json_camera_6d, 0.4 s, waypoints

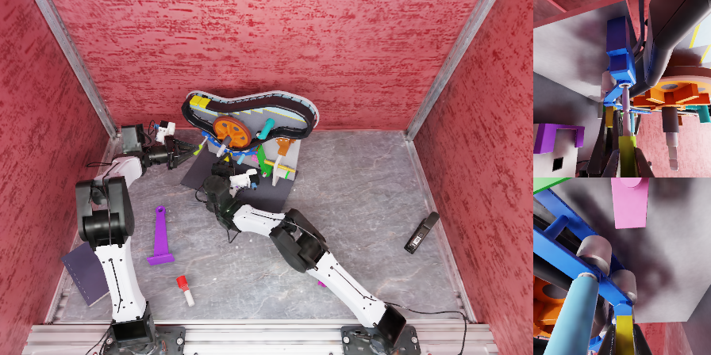R -129 -65 1073, 11 -81 57, -6 57 82, 12. L -227 -88 1028, 90 -17 39, 27 -47 -84, 12. Camera 962, 3 -57 -82
{"right": {"position": [-0.129, -0.065, 1.073], "rotation": [0.992, 0.127, -0.015, -0.060, 0.565, 0.823], "gripper": 0.012}, "left": {"position": [-0.227, -0.088, 1.028], "rotation": [-0.330, -0.865, 0.378, 0.273, -0.471, -0.839], "gripper": 0.012}}

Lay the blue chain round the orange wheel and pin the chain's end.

{"right": {"position": [-0.128, -0.066, 1.073], "rotation": [0.992, 0.126, -0.014, -0.061, 0.565, 0.823], "gripper": 0.000}, "left": {"position": [-0.227, -0.092, 1.029], "rotation": [-0.329, -0.866, 0.376, 0.273, -0.468, -0.841], "gripper": 0.000}}
